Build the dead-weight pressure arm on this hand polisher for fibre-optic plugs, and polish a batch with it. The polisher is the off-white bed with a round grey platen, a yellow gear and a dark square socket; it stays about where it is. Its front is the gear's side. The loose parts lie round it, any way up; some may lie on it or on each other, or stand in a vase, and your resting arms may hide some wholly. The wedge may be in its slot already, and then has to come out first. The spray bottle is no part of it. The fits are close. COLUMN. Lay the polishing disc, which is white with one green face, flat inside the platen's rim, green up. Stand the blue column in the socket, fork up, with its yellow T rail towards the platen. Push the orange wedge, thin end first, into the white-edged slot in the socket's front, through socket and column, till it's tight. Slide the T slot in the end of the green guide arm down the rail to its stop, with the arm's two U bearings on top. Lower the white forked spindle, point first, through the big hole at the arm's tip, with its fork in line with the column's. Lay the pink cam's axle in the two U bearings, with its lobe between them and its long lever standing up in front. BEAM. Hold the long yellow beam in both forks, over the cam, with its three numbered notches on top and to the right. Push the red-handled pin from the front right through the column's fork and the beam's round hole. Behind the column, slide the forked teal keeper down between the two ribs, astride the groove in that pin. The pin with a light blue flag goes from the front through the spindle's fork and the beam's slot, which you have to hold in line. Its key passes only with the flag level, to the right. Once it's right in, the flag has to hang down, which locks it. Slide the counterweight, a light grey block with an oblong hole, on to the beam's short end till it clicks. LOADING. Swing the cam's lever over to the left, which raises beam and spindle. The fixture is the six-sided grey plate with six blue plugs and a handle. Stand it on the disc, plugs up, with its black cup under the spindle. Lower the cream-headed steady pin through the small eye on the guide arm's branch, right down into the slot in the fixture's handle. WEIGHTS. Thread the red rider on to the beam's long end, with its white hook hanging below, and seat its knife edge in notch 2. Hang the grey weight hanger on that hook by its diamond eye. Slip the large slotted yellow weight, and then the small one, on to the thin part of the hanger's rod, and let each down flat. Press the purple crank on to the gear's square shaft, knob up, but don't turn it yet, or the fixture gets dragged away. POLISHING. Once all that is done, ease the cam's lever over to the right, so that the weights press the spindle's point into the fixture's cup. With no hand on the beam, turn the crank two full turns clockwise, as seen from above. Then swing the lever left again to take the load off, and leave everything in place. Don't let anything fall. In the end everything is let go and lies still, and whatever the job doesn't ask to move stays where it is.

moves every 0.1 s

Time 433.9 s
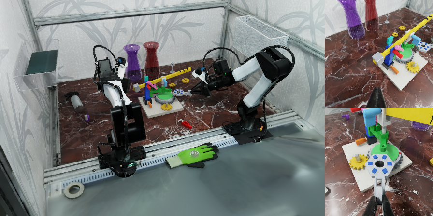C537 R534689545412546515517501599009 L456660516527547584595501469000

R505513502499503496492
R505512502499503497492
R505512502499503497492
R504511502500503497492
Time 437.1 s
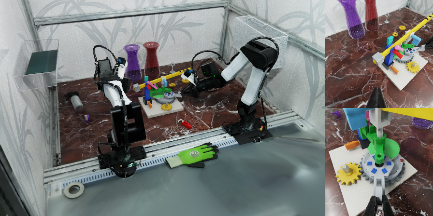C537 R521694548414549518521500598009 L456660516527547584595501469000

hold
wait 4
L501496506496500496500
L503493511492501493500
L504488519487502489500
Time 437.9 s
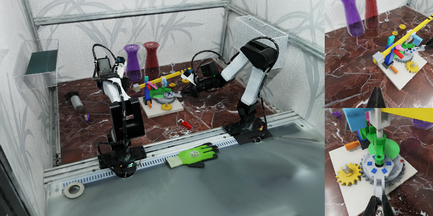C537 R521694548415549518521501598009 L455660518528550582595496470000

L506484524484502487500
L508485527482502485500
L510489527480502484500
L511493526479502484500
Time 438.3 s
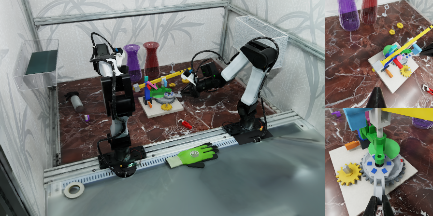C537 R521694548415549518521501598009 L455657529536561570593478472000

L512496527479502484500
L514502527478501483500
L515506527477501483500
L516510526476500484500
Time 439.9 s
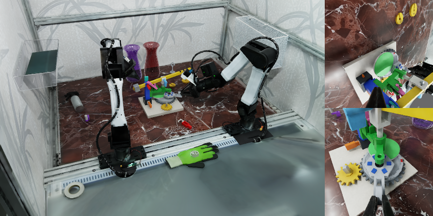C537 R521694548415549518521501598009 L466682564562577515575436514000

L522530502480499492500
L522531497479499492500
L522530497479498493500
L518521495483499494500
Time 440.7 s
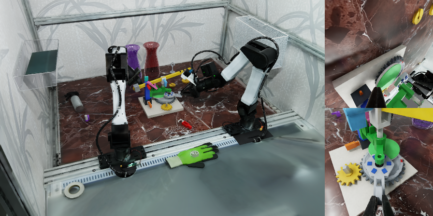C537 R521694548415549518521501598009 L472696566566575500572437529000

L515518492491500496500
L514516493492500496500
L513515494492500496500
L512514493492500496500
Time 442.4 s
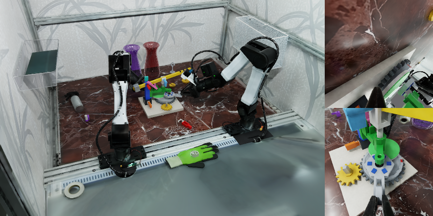C537 R521694548415549518521501598009 L478703563569572494569437536000

L499498501
L499498501
L499498501
L499498502
L499498502
L500498501
L500498502
L500498502
L501499501
L502500499500500500500
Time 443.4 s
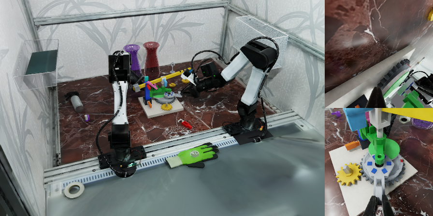C537 R521694548415549518521501598009 L478703563569572494569437536000

L503501499
L504501498
L506501498
L506501497
L506499498
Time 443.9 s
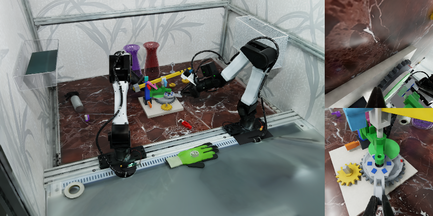C537 R521694548415549518521501598009 L479704563569572493569438537000

L506498498
L505496499
L506495499
L506492499
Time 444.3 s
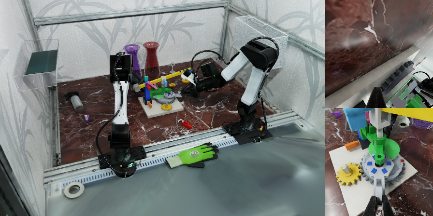C537 R521694548415549518521501598009 L480706562569572492569439538000

L506491500503500500500
L506490499503500500500
L505488500504500500500
L505487500504500500500
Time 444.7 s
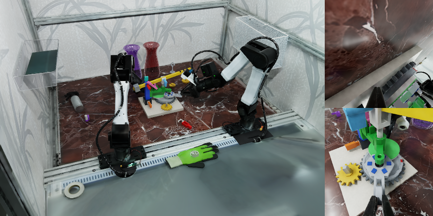C537 R521694548415549518521501598009 L482707561569572491569439538000

L505486501504500500500
L506486501504500500500
L506487500504500500500
L507487499504500500500
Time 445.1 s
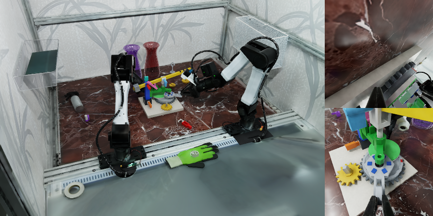C537 R521694548415549518521501598009 L483707561568572491570439538000

L506487500504500500500
L506486500504500500500
L506487501504500499500
L505487500504500499500
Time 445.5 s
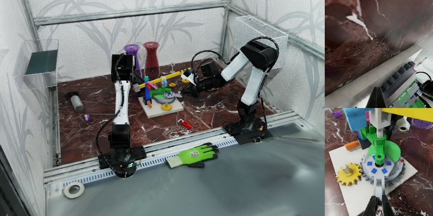C537 R521694548415549518521501598009 L484707561568572491570439538000

L503487501504500499500
L502486501504500500500
L502486501504500500500
L502486501504500500500
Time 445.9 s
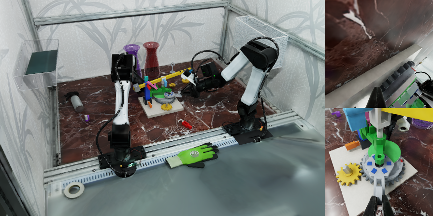C537 R521694548415549518521501598009 L484706560569572491569439537000

L502488501504500500500
L502493501
hold
L500503500
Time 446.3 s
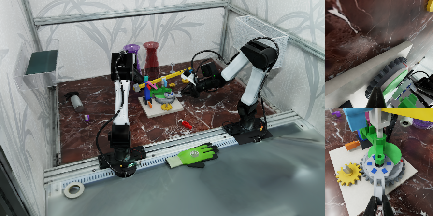C537 R521694548415549518521501598009 L485703561569573494570437535000

L500503499
L500503499
L500503499
L500502500
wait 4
L500501502500501500500
L500500505500503500500
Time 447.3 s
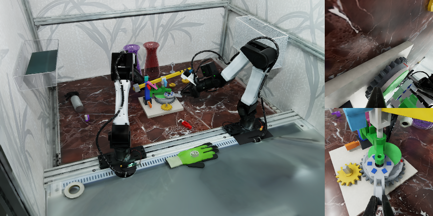C537 R521694548415549518521501598009 L485703561569573494569437535000

L500500506500504500500
L501503505499506500500
L501507500497507500500
L502509499496507500500
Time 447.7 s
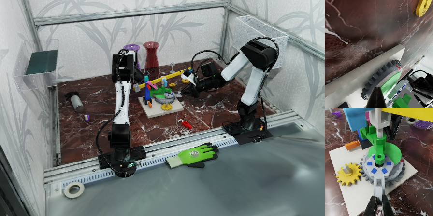C537 R521694548415549518521501598009 L485701565569573494570436531000

L501508496497505500500
L500507493497504501500
L501506492497503501500
L501506494498502501500
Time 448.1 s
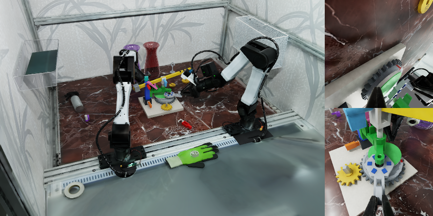C537 R521694548415549518521501598009 L486701565568572490571437530000

L502506495
L502506495
L501506495
L501504496
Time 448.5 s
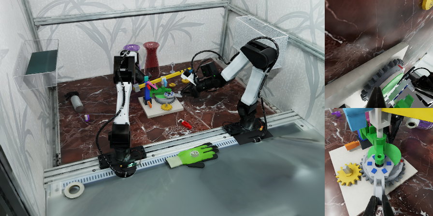C537 R521694548415549518521501598009 L487702563568572488571437531000

L502501497
L502499497
L502498497
L502496498
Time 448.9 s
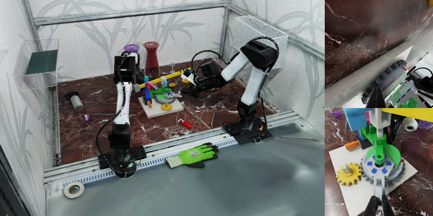C537 R521694548415549518521501598009 L488704562568572487572437531000

L502493499
L502491500
L501490500
L500490500
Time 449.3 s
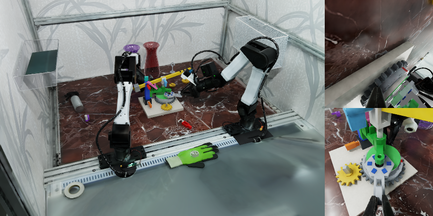C537 R521694548415549518521501598009 L489705562568572487572438531000

L499491500
L499491500
L499491500
L499492500
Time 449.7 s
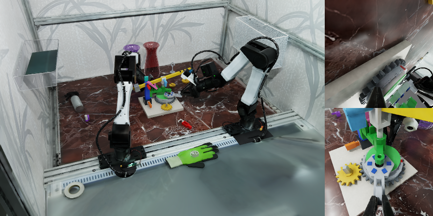C537 R521694548415549518521501598009 L489703562568572487572437531000

L499495500
hold
L499503500
L499504500
L499504500
L499503500
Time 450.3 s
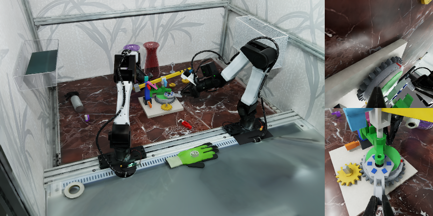C537 R521694548415549518521501598009 L489701562568572489572437529000

L499503500
L499503500
L500503500
L500502500
L500502500
L500501500
L500500500
L501500499
hold
L502500498
L503500498
L503500497
L503500497
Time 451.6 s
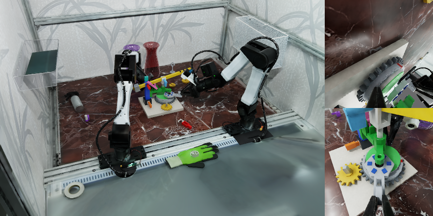C537 R521694548415549518521501598009 L489702562568573488572438530000

L503499497
L503497498
L503496499
L503496498
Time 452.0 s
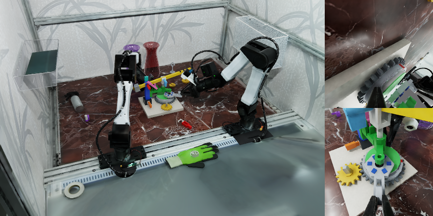C537 R521694548415549518521501598009 L489703561568573488572438531000

L503496498
L503496498
L503496498
L503496498
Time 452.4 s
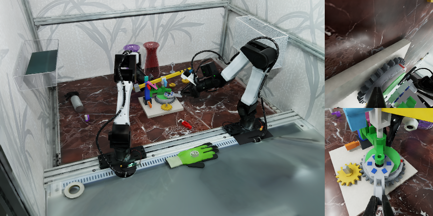C537 R521694548415549518521501598009 L490703561568573488572438530000

L503496498
L503496498
L502497499
L500498500
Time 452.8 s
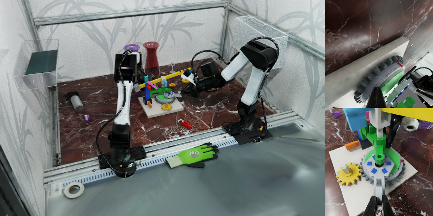C537 R521694548415549518521501598009 L491702561567573488572438530000

L499499501
L498499501
L498499501
L498499501
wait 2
R499500500
R498500501
R496500501
R495500502
R495501502
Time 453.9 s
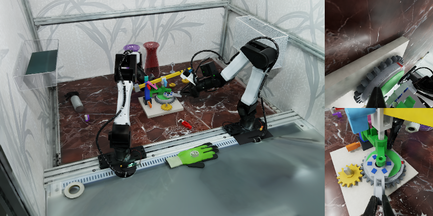C537 R520693548414548518520500598009 L491702560567573488572438530000

R496503503
R496504503
R495504503
R494503504 L498499502
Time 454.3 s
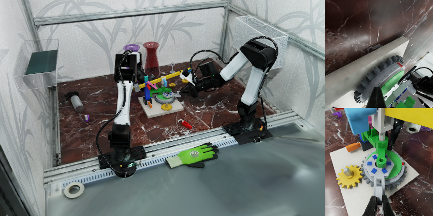C537 R519694548414548517520500598009 L491702560567573488572438530000

R494503504 L495499503
R494503504 L494498504
R493503504 L492501504
R493502504 L490504504
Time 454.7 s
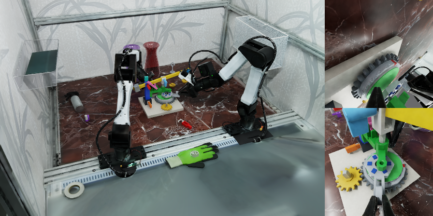C537 R517694548414549517520500598009 L490699562568573489572437528000

R493502505 L490507503
R493502505 L490510503
R493502504 L491514501496500500500
R493502504 L493518500495500500500
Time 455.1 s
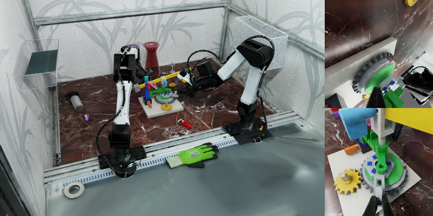C537 R516694549414549517520500598009 L488696563568573491572436527000

R493502504 L494519499495500500500
R493502505 L496519499496500500500
R493502505 L496518499497500500500
R493503504 L496518499497500500500
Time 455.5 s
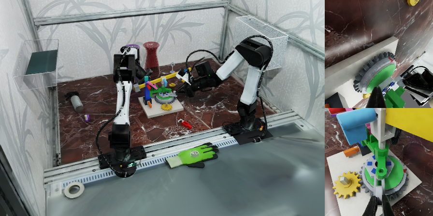C537 R514694549414549517520500598009 L488696563568573490572437528000

R493503504 L496518499497500500500
R495503504 L496517499
R497503504 L498514499
R498503504 L499508499
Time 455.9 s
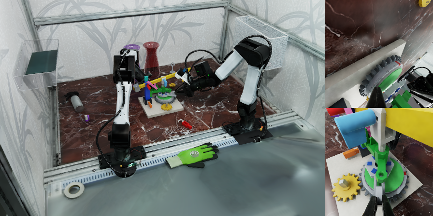C537 R513694549414549517520500598009 L487700563568573488572438530000

R498504503
R498504503
R498503503
R499502502
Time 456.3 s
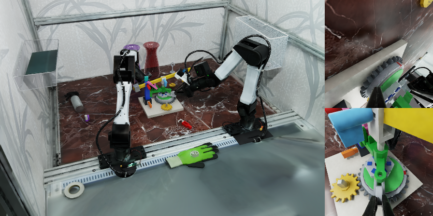C537 R513695550415549518520500598009 L487701563568573488572437530000

hold
hold
hold
hold
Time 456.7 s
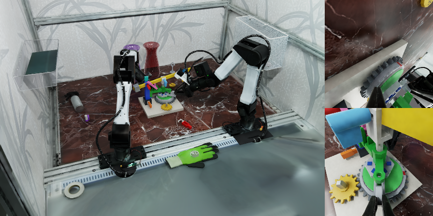C537 R513694550415549518521500598009 L487701563568573488572437530000

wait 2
R500501500
hold
R499502500
hold
R499502500
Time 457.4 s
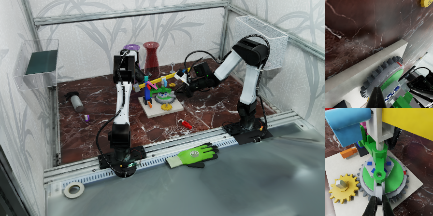C537 R512695550415549518521501598009 L487701563568573488572437530000

hold
R500502500
R500502500
R501503500
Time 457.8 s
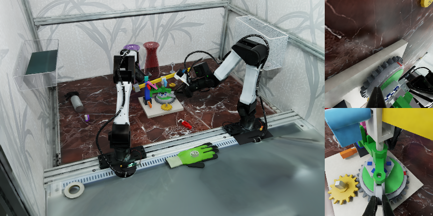C537 R512695550414549518521500598009 L487701563568573488572437530000

R501503500
R501503500
R501502499
R502502499
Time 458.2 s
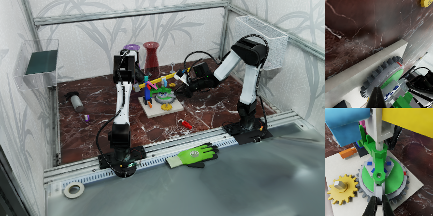C537 R512696550414549518521500598009 L487701563568573488572437530000

R502502499
R502502499
R502502499
R502502499
R502502499
R502502499
R502502499
R502502499
R502502499
R501502499
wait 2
R501501500 L493490503505499503500
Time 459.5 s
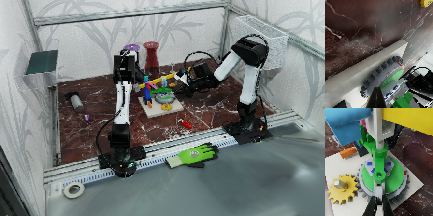C537 R512696550414548518521500598009 L487701563568573488572438530000

R502500500 L485480507510499505500
L477468510515498508500
L471458515520497510500
R501500498 L472462514519497510500
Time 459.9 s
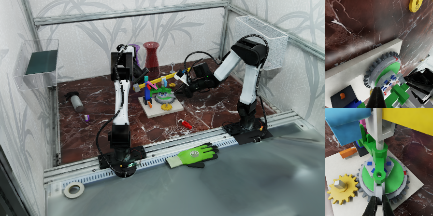C537 R512696550414548518521500598009 L481692564563578498576440525000

R501500498499500500517 L474464510519498509500
R501500499499500500517 L475467506519499509500
R501500499499500500513 L476470504518499508500
R504497499 L475464501521500508500
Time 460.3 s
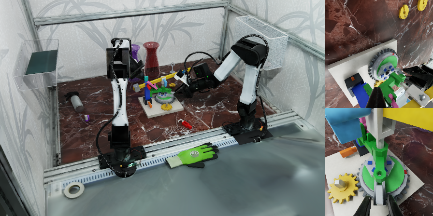C537 R512696550415549518521500598024 L475684563557582508579442519000

R507495499 L476461499523501507500
R509495498 L478463497522501507500
R510498498 L479462495523502507500
R509501497 L479464492524502507500
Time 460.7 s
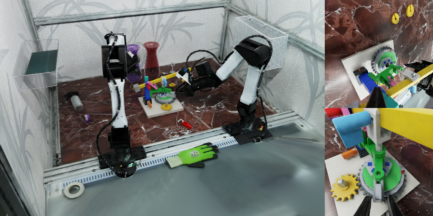C537 R514693550414547519522500598024 L468671558552582525583445508000

R508502497 L481469492522502507500
R516490496495502497500 L480467486525503508500
R526479495491505497500 L480464482528503510500
R529471494486508496500 L481468475529504511500
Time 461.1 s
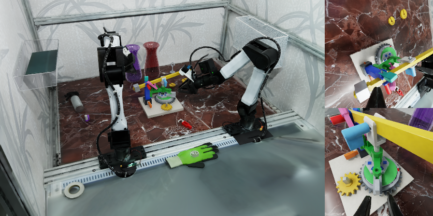C537 R519687550414547521525502597024 L463663547548579539586449497000

R527475492481510495500 L483467476530504511500
R519488492481508493500 L487475487525504510500
R520493493479510493513 L489481487525504510500
R524494496479513493513 L489486483525504511500
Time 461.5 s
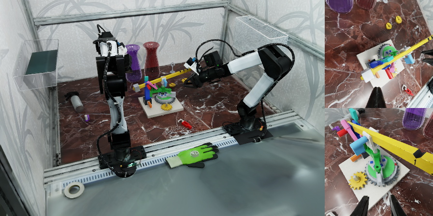C537 R525680548417552521534515593033 L459657537542573554590458486000

R521495498483512494507 L491489486521503509500
R523494501484515495500 L492485485524504511500
R526496503483518495500 L493487484527504513500
R531497505482522495500 L493496475528504515500
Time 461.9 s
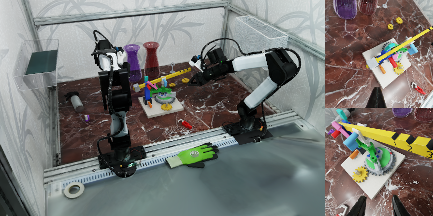C537 R532678548423558524547528584036 L457658526536566566593470479000

R533495506483523496500 L494496474529504516500
R533497506483524496500 L494496479530504518500
R531499506484523496500 L495499485528504518500
R524500504488518496500 L496497494522504514500
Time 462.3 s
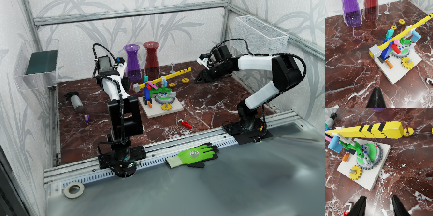C537 R541677549430564532565537567036 L456663514528555579596490473000

R523500504489517497500 L497490504516504510500
R522499504490516498500 L497484510512504506500
R522498505491516498500 L498487511509503504500
R515497504494512498500 L498489509507502503500
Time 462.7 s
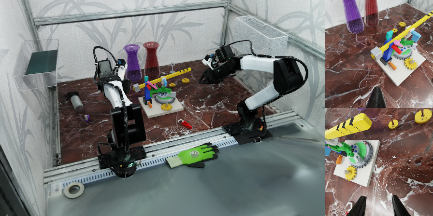C537 R547678549436568535574542553036 L456662514527550582596497471000

R513497503495510498500 L498490509506502503500
R512496504496510499500 L498490508506502502500
R513495504496510499500 L499491507506502502500
R513495504497510499500 L499492505505501501500
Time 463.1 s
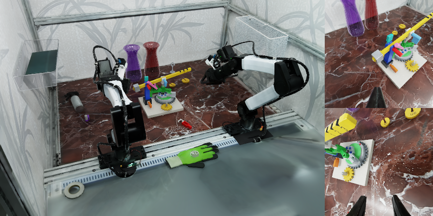C537 R550678549439570537578544544036 L456661515527548584595499470000

R512496504496509499500 L500494503503501501500
R512496504497509499500 L500498501
R510496504497507498500
R507495503499505499500
